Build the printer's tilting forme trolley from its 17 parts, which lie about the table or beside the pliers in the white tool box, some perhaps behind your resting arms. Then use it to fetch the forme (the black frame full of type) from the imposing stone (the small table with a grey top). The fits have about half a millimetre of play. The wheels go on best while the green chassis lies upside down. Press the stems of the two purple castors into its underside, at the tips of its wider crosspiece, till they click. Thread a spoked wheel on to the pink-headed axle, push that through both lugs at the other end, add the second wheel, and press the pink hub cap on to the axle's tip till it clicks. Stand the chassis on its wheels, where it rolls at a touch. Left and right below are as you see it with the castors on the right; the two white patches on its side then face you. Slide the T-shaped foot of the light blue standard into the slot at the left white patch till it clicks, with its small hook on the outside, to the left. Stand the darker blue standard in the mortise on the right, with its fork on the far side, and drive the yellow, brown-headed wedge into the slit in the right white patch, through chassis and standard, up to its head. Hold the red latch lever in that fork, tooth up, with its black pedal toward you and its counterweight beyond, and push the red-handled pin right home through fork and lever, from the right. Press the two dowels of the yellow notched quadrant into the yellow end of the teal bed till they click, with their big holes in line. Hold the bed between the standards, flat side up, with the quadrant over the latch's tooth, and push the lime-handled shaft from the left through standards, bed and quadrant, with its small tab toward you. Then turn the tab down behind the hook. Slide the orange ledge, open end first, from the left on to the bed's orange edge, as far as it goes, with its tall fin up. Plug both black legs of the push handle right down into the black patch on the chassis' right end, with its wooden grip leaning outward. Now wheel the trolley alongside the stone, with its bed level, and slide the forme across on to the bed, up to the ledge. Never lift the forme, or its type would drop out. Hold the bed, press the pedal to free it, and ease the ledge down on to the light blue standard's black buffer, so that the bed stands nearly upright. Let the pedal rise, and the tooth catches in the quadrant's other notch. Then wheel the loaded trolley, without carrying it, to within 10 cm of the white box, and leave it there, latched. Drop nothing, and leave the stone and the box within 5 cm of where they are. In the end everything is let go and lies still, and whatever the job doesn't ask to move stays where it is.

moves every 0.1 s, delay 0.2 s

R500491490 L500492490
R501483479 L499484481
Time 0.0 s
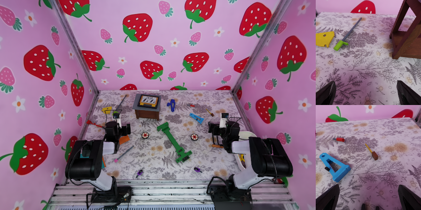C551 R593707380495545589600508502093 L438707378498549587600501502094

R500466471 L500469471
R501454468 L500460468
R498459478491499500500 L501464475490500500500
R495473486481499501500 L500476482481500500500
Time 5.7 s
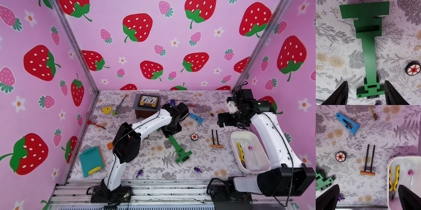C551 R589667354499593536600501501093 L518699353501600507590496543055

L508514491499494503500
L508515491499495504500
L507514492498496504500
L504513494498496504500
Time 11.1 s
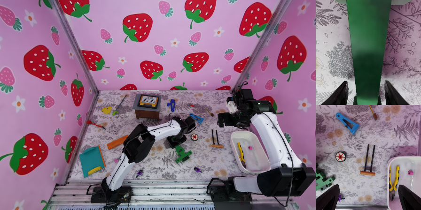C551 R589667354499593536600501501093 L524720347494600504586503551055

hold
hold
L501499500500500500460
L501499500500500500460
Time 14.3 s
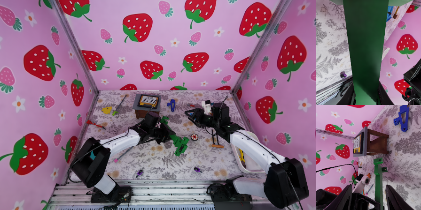C551 R537667368427537558545589500054 L521688346581557514545425549028

R478473482503490519500 L504425491525513470490
R478471479503488520500 L500423486527515469490
R477474471502486521500 L494423481529516469490
R483476478502489516500 L496430483527514474490
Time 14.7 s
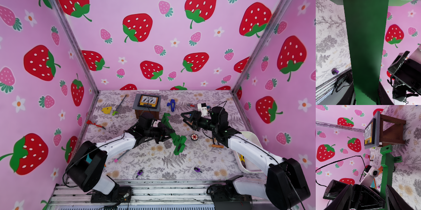C551 R530665362417524550528596500054 L520681346590542514533415540028

R486475480503490514500 L497431481527514476490
R488474482504491513500 L496434480527513478490
R489479480503490512500 L493439479526512479490
R491482481502491511500 L492444479525511481490
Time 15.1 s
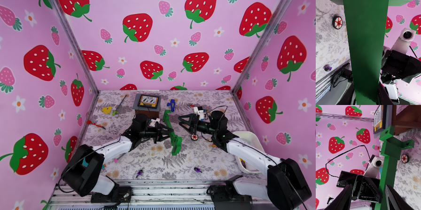C551 R525662355410514541515599500054 L517673343596527511523407529028

R493483484502492509500 L493447480524511483490
R494483485503493508500 L494450481523510484490
R495484487503494507500 L494451482523509485490
R496485487503494507500 L493453482522509486490
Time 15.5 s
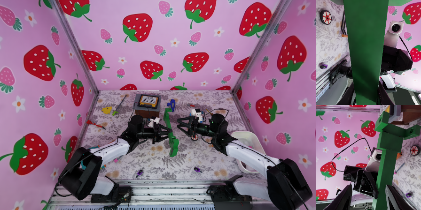C551 R523661350406507534507600498054 L516669340598518508516404521028

R496487488503494506500 L493455482522508486490
R496487488503494506500 L493456482522508486490
R497487491504496505500 L494459484520507488490
R498488494504497504500 L495460486519506489490
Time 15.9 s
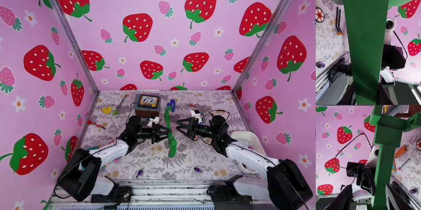C551 R522660347405504530503600497054 L514667338599513505512402516028

R499489496504498503500 L496460487518506489490
R499490497504498503500 L496461488518505490490
R499490497504498503500 L496463488518505490490
R499490497504499502500 L496464489517505490490
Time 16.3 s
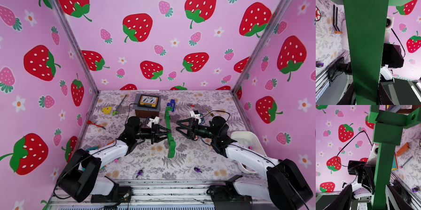C551 R522659346404502528501600497054 L514665337599512504511402514028

R499493498503499502500 L497467490516504491490
R500495499 L498475493513503493490
R500497500 L499484497509501495490
L500490500507500497490
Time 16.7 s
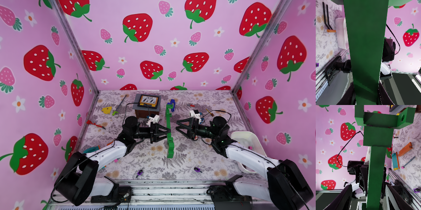C551 R521657345404499527499600500054 L513660335600506501506400505028

L500495502504499498490
L500497502502499499490
L500499502
L500501502
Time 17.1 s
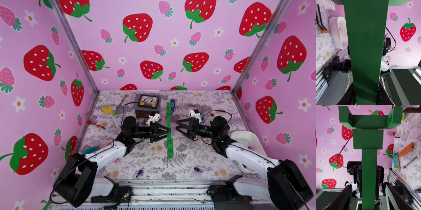C551 R521656345404499527499600501054 L513656334600503500503400499028

L500501502
L500501502
L500502502
L501501502
L501501501
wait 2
R497501501
R494500502
R492500502
R490499503500501500500
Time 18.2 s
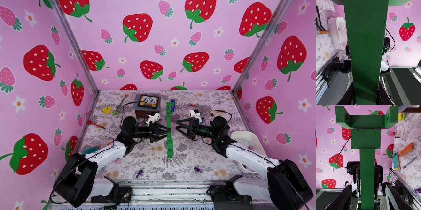C551 R521656345404499526499600501054 L513656334600502500502400498028

R490497505
R492494506501503501500
R492492507502503501500
R491491508503503501500
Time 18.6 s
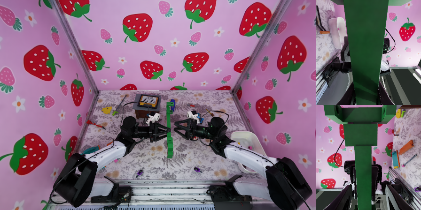C551 R519658344403500525500600499054 L513656334600503500503400498028

R489490508503503501500
R489491508503503501500
R489490508503503502500
R492491508503503502500
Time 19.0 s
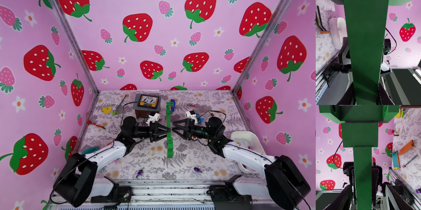C551 R516658344403500526500600498054 L513656334600503500503400499028

R492491509503502502500
R492490509503502502500
R490489508503502502500
R489489507503502502500
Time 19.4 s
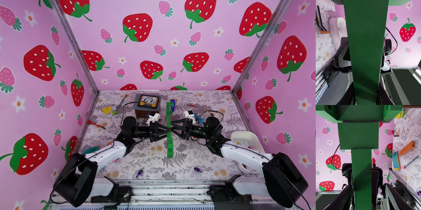C551 R514658345404501526500600498054 L513656334600503500503400499028

R489490507503502502500
R491490508503502502500
R494491507503502501500
R496490506503502501500
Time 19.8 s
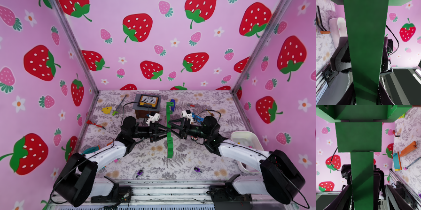C551 R511658345403500526500600498054 L513656334600503500503400499028

R497490505503502502500
R497492505502502501500
R497492505502502501500
R498493504
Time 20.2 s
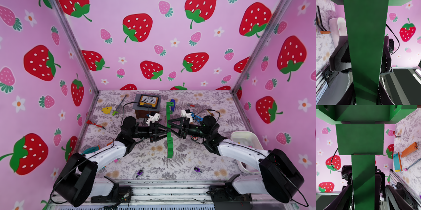C551 R511658346404500527500600499054 L513656334600503500503400499028

R499497503
hold
hold
hold
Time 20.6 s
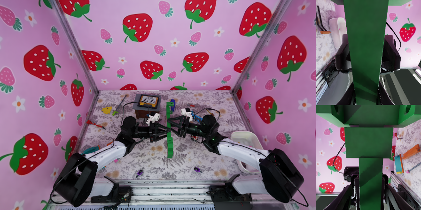C551 R510656347404499528499600500054 L513656334600503500503400499028

hold
R500499499501499500460
R500499499501500500460
R500499500501500500466
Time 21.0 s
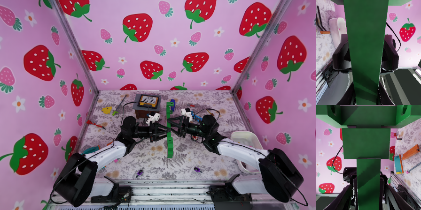C551 R510656347404499528499600500044 L513656334600503500503400499028

R500499500501500500473
R500499499501499500473
R500499499501500500473
L500500500500500500525
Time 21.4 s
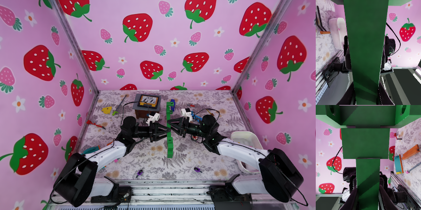C551 R510656347404499528499600500028 L513656334600503500503400498028

L499500500500500500525
L491501500500500500522
R500495500 L483508498497500502500
R500495499 L479508498497500502500
R501496500 L482509496497500502500
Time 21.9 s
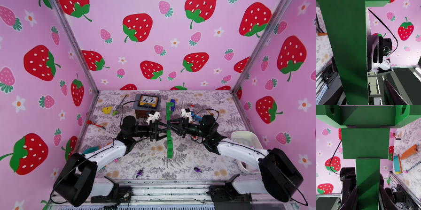C551 R510657347404500528500600500028 L512654335600501500501400496052

R501497500 L485510494497501502500
R501498500 L486511494496501502500
L486511494496501502500
L486511493495501502500
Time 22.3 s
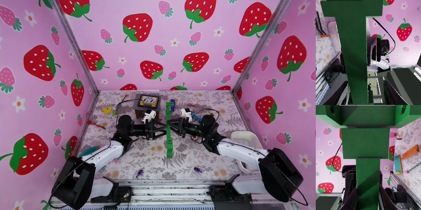C551 R510656347404499528499600501028 L508653336600501502501400495053

R501497500 L488515492494502502500
R501496500 L488519492492502503500
R501496500 L489520493492502503500
R501496500 L492519493491502503500
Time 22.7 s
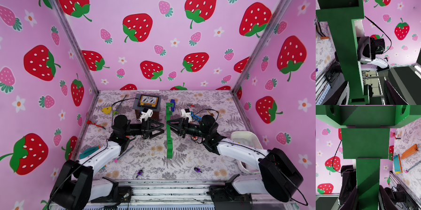C551 R510657347404500528500600500028 L504652336600500503501400491053

R501496500 L495518493491502503500
R501496500 L497518493491502503500
R501496500 L497518493491502503500
R500496499 L497518494491502503500
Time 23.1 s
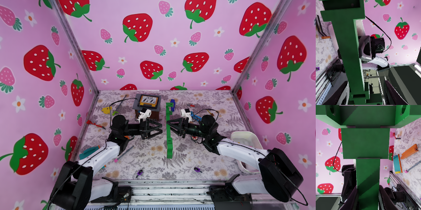C551 R510657347404500528500600500028 L503652336600500502501400490053

R500496499 L497519494491501503500
R500496499 L498517496491501502500
R501497500 L499512497493501502500
R501498500 L500505499496500501500
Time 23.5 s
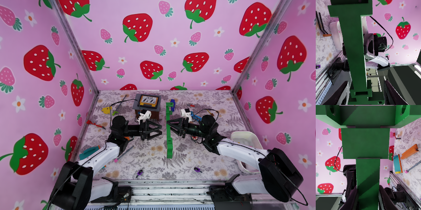C551 R510657347404500528500600500028 L502654335600502501502400493053

R500498500 L500502501
hold
hold
hold
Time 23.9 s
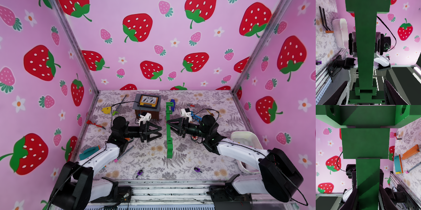C551 R510656347404499528499600501028 L502656334600503500503400498053

R496511504498502495490 L497499513503493502500
R491521508496505489490 L493499526506487504500
R489531510494507484490 L489499536509481507500
R486538510493507480490 L487496541512478509500
R488543509494506477490 L485498540513478512500
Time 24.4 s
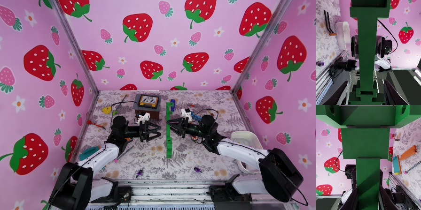C551 R509658348405503530503600499028 L501657337600505506506400499053

R491550508493506475490 L482501539512478514500
R494554505494506472490 L479504537511479516500
R497556501494505470490 L476506535511480518500
R500554496495503469490 L474507530511481520500
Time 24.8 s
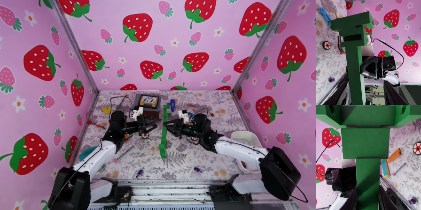C551 R506666350409520536520598495028 L496657348595514528517402492053

R503553494496501468490 L472507527510482521500
R507551491496500468490 L470507523509484523500
R510550489497499467490 L468507521509485524500
R513547486497497467490 L467508517508487525500
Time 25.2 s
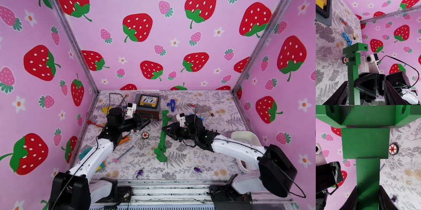C551 R505677349418543538543590491028 L488660357584527547536407490053

R516545484497496467490 L466509513507488526500
R518542483497495467490 L464508509505489527500
R520541483497494467490 L463507506504490528500
R520539483497493466490 L462506502503492529500
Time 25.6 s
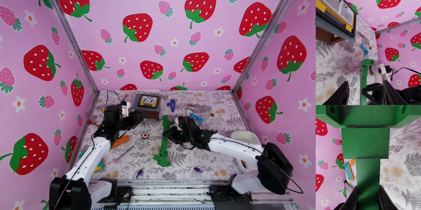C551 R507687346432563538565575492028 L479664362569542559557418492053

R520538484497492466490 L461507498502493529500
R518537487497491466490 L461507494500495530500
R517536489497490466490 L460507491499496530500
R514536491497489465490 L460505488498498530500
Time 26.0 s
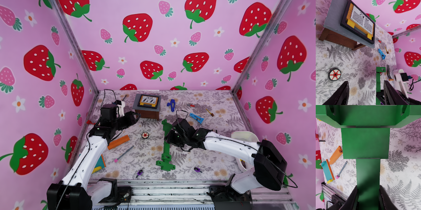C551 R509693343448578535582557496028 L468667362551557564576435498053

R513536492497489465490 L460505486497498530500
R510539494496488465490 L461504482495500530500
R508541496496488465490 L461502480494501529500
R510541497496489468490 L463501478493502528500
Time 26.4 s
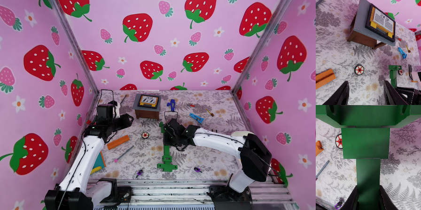C551 R508700344465588533593536504028 L457669359531570564590457503053

R513537494496490471490 L467500478493502525500
R517533492496492474490 L473499479494503522500
R519525490495494479490 L481498486496502515500
R519524489495495482490 L483496489497502513500
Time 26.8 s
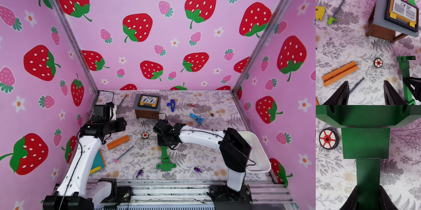C551 R504708346479593531598518512028 L447671353514580558598480504053

R521524488495496484490 L485495491497502511500
R520525488495497485490 L486493492498502510500
R520526487495497486490 L488493493498502509500
R519527487495497486490 L489494493498502509500
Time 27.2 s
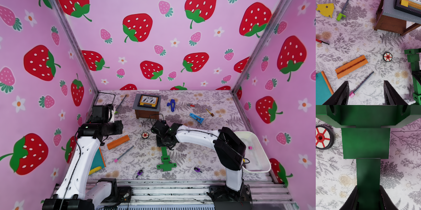C551 R504711347483593531598513515028 L443672349506584554600491503053

R520528487495497486490 L489493493498502509500
R521531486494497485490 L489493493499501508500
R522531485494497485490 L490493495499501507500
R523528485494497485490 L492493497500501506500
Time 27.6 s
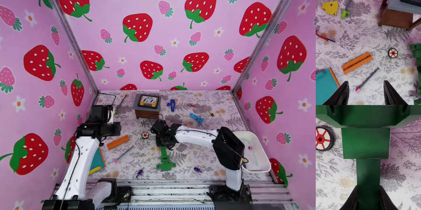C551 R503712348483593532598513515028 L441672346502586551600497502053

R523526484494497485490 L495493499501501504500
R523524485494497486490 L496493501501501503500
R523524485494497486490 L497493501501500503500
R523524484494497485490 L497493501501500503500
